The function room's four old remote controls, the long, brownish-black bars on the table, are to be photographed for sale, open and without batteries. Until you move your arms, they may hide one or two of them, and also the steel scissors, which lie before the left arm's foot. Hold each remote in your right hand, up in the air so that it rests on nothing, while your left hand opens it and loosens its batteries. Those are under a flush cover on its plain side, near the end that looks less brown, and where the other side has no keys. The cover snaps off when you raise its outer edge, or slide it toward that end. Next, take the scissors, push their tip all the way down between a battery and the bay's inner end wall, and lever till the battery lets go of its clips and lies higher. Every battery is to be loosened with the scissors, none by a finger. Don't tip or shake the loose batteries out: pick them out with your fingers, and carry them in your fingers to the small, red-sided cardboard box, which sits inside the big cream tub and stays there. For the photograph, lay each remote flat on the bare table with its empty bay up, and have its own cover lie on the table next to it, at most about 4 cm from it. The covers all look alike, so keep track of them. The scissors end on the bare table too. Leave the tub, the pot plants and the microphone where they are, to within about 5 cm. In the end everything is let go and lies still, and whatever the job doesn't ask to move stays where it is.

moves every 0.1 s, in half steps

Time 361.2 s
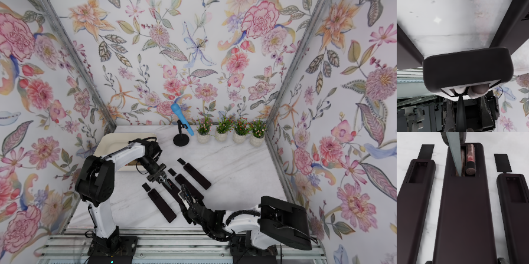C547 R483702323439550561570498571047 L465692337561566456568484571010

R496494501 L504492501533496530492
R496494501 L507488496530494528492
L506488498519492521492
L503488501510492512492
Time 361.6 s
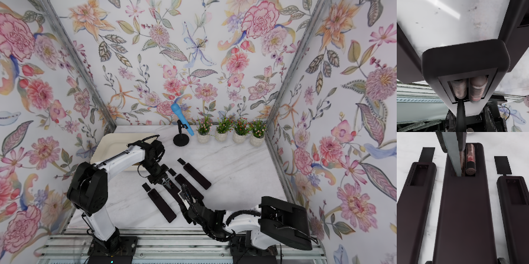C547 R483701323439549562570499571047 L466692336550580467571484568010

L501490502504494505492
L499488503505496503492
L499488503505496503492
L499488503505498503492
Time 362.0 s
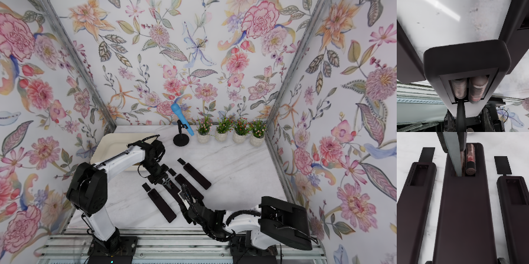C547 R483701323438549562570499571047 L466692336549581467570485570010

L501490502
L501492502
L501492502
L501494502
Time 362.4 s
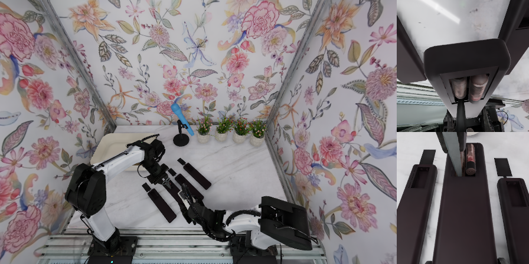C547 R483701323438548562570499571047 L466691336549582469570485570010

R502504499 L501496502
R502504499
R502504499
R502504499
R502504499
R502504499
R502504499
R502504499
R502504499
R502504499
R502504499 L502504499
R502504499 L501512497
R502504499 L499514498
R502504499 L499516498
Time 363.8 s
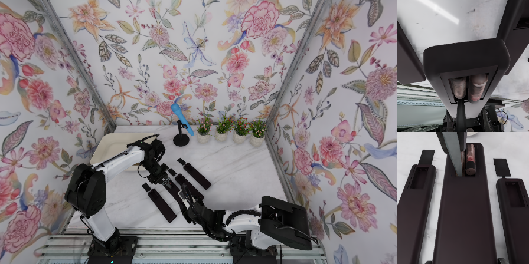C547 R483701323439549562571499571047 L466691336549582469570484569010

R502504499 L502516493509500510492
L505514488519500519492
L503512489528498529492
L503512491529496533492
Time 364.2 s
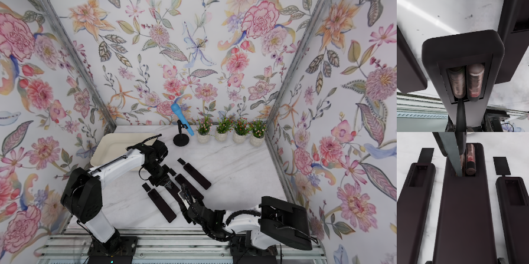C547 R483701323439549562571499571047 L467692336543587476572482567010

L503512491529494533492
L503512491529494533492
L502514493523494526492
L501514496517494522492
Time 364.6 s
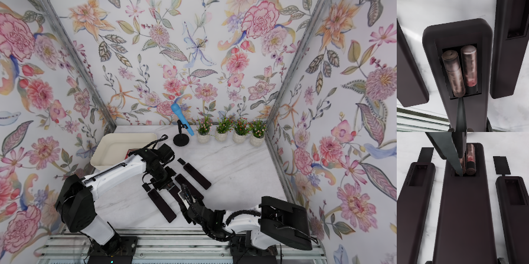C547 R483701323439549562571498571047 L468691334528596493575483564010

L497518497509494516492
L495518497509494514492
L495518497509494514492
L495516497511496513492
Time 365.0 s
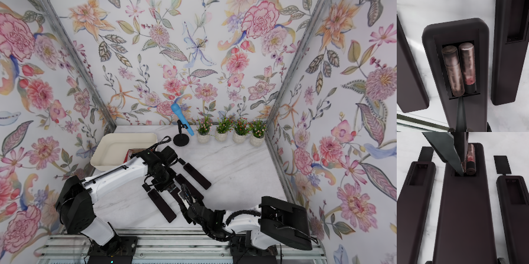C547 R483701323439550562570498571047 L469691334523597498575484564010

L495516497511496513492
L495516497511496513492
L495514497507496510492
L494514500505496509492
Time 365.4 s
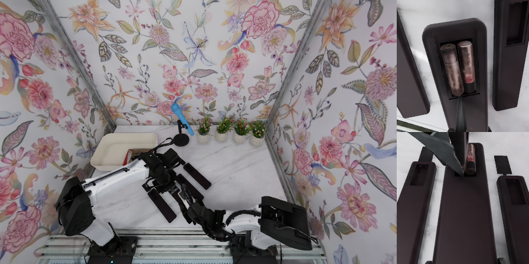C547 R483701323439550562570499571047 L469691333518598503576484563010

L492512501492496496492
L490510503481496487492
L490508501472498477492
L492508501468502472492
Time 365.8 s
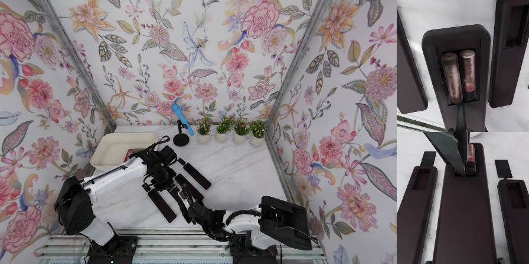C547 R482700323438548562570500571047 L468691335525597498573483567010

R504506499 L496508495466506471492
R506510498 L500508494464508472492
R506510498 L500508494463508470492
R506508498 L501506496462506468492
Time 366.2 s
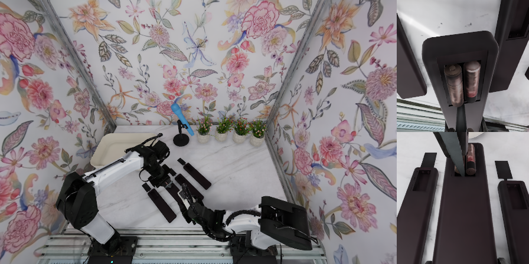C547 R482700323437547562570500571047 L466690336539591484570483569010

R506508498 L502498493472506477492
R506508498 L505488490481506485492
R504508501 L507480489489506491492
R504506501 L503480491491504497492
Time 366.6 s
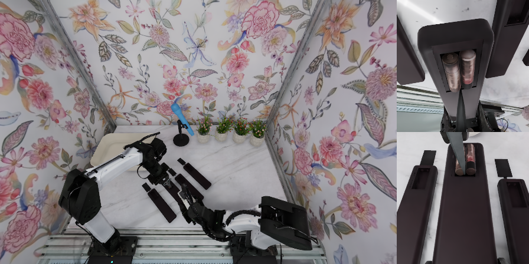C547 R482700323438548562570499571047 L467687336545586477570482569010

R503504501 L499482492491502499492
L498482494492502501492
L486486483492502501492
L474488472492502501492
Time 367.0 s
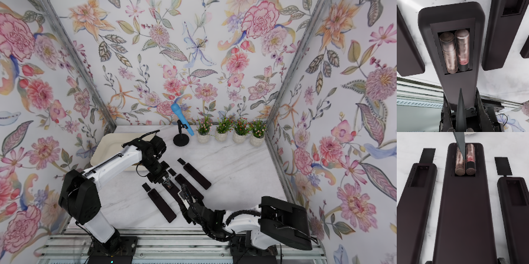C547 R483701323438549562570499571047 L466684335545586476571482568010

L477494474492500501492
L483498478494500500492
L490506482494500500492
L491512486492500501492
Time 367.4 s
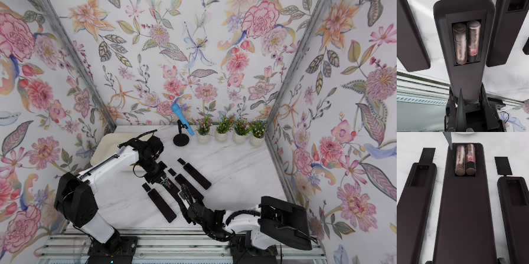C547 R483701323438549562570499571047 L465682334545586476571482568010

L492512488492500501492
L495510491494500500492
L495508491
L496506495
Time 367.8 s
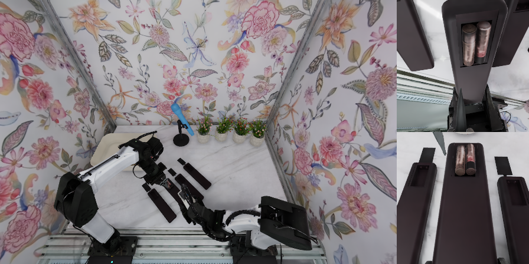C547 R483701323438549562570499571047 L464683333545585474571483569010

L497502497
hold
hold
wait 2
L472494490504500507492
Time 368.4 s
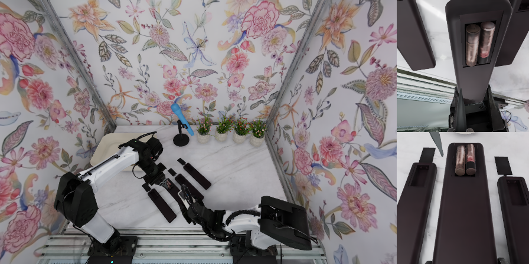C547 R483701323438549562570499571047 L464683332545585473571484569010

L441486481511498513492
L393494500533494544492
L357506525554490571492
L339522547568486589492
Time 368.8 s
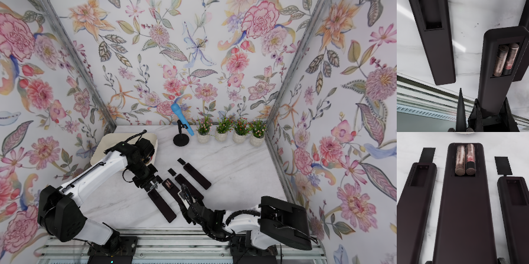C547 R483701323438549562570499571047 L450681331530595489572485568010

L327530564573480598492
L328542574577476597492
L335546582580476594492
L347560580580478586492
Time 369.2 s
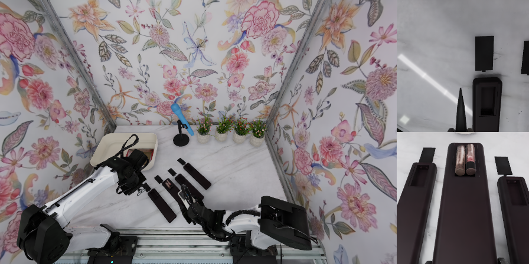C547 R483701323438549562570499571047 L428690333492599515572496570010

L360562582580480579492
L371568577577482572492
L379566574574484567492
L400554570564488557492
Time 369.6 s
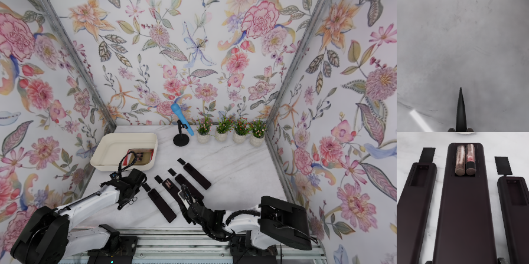C547 R483701323438549562570499571047 L405711335454581536567505574010

L420544565556492549492
L456520565546496533492
L476506558538496521492
L494496542526498509492
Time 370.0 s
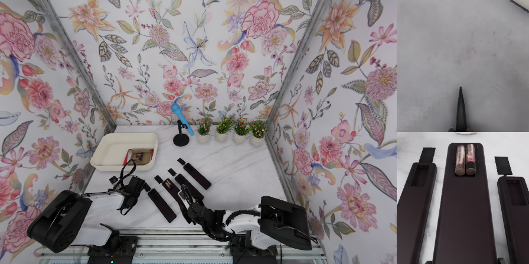C547 R483701323438549562570499571047 L397718340441566546565505576009

L498494528518498505492
L497494516511498503492
L495494512509498503492
L495494512508498504492
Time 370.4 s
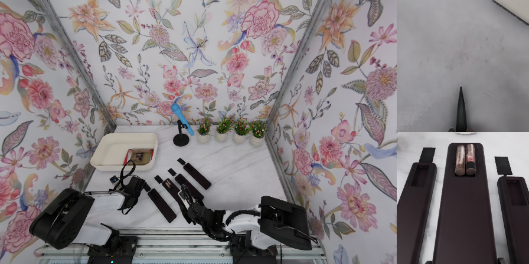C547 R483701323438549562570499571047 L397718341442565549565501576009

L495494510506498506492
L496494508506498505492
L495494504504498505492
L494496502
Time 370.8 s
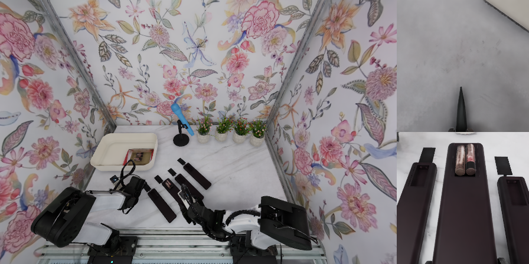C547 R483701323438549562570499571047 L397718342441563550565500576009

L496496501
L496496501
hold
hold
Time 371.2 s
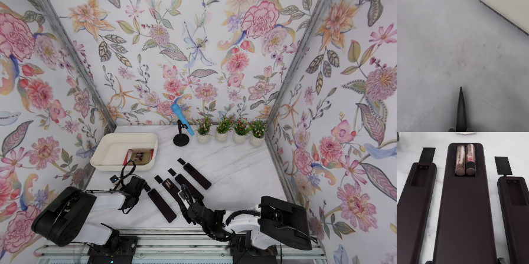C547 R483701323438549562570499571047 L397718342440562550565501576009

hold
hold
L499502496498500501540
L497504490494500502540
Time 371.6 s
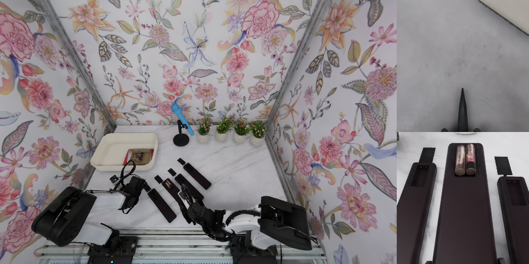C547 R483701323438549562570499571047 L397718342440562550564501576033

L501468491492502501538
L506434492491506499512
L539408498482526497506
L570408496469544495500
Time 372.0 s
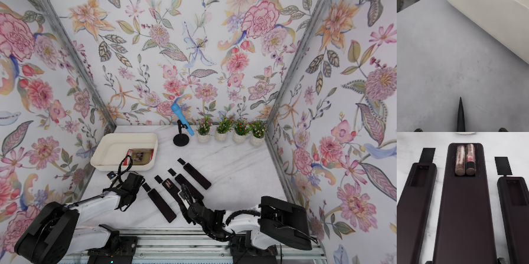C547 R483701323438549562570499571047 L399706344442562553568501573058

L596428484449564497500
L605444473437574499500
L612454469432580498500
L618458469432584497500
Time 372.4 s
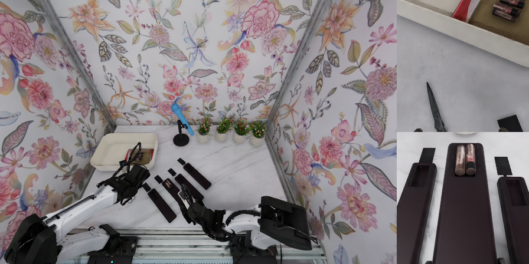C547 R483701323438549562570499571047 L413695345458572555586513549058

L624472467430588497500
L626486466428590498500
L628502466428592498500
L629508465431594495500
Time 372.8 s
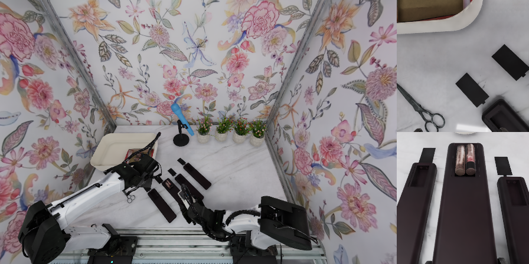C547 R483701323438549562570499571047 L433690344481589541597522497058

L632510466433594494500
L634508466432596492500
L636506465432594490500
L635506463431594488500
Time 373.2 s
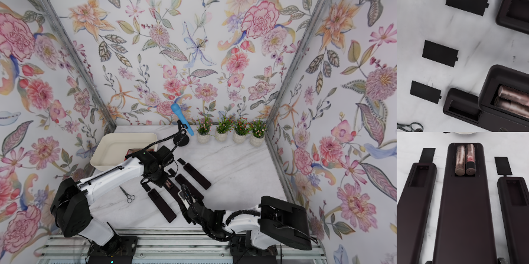C547 R483701323438549562570499571047 L451691344493597521588516455058

L592502460448568489500
L550498459465542490500
L516492457479520492500
L511490469485510492500
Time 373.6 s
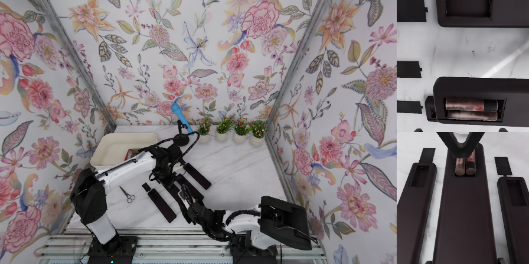C547 R483701323438549562570499571047 L461693342496600504571506430058

L514488477489506491500
L515488481491504492500
L514488485493502492500
L510490493496500495500
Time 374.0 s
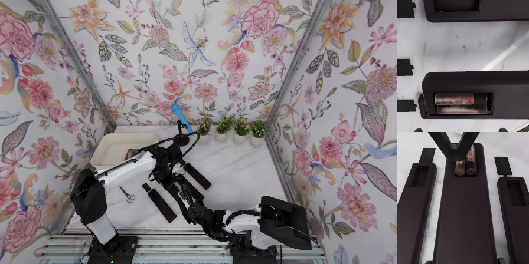C547 R483701323438549562570499571047 L461692340499600500570501429058

L508494498
L504496499
hold
hold
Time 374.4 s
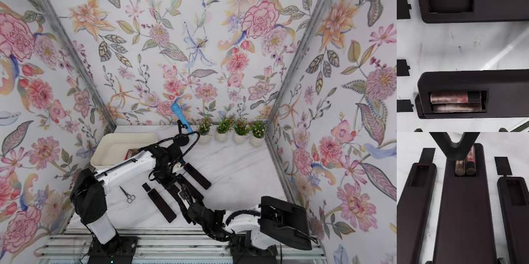C547 R483701323438549562570499571047 L462691340500600499570500429058

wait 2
L501514508502498499500
L500528515502496499500
L500536515
L501544508
L497546505
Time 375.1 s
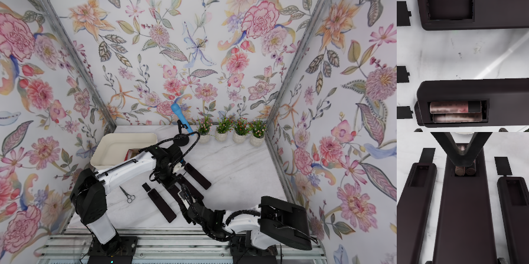C547 R483701323438549562570499571047 L463693341501600501570500429058

L497544505
L497538505
L497532503
L494528502
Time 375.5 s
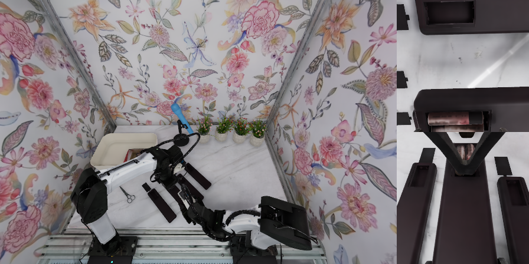C547 R483701323438549562570499571047 L464696341502600502570500429058

L494526500497496505500
L494526500495496506500
L494524500495496506500
L494520500497498505500
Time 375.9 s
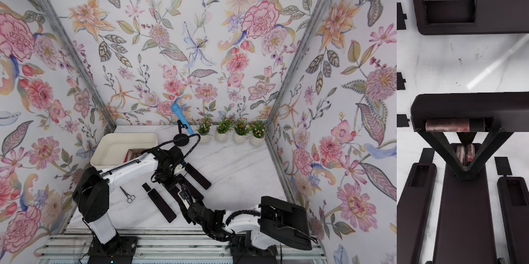C547 R483701323438549562570499571047 L463698341501600500571500429058

L494512500
L496504501
hold
hold
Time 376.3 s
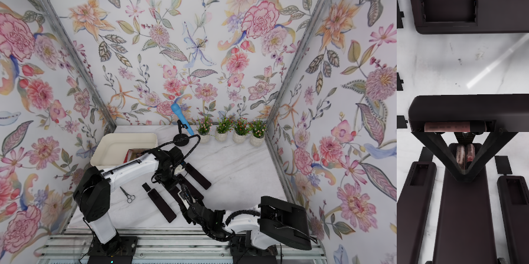C547 R483701323439549562570499571047 L463699341501600500571500429058

hold
L498500501500500500495
L498500501500500500495
L498500501500500500490
L498500501500500500490
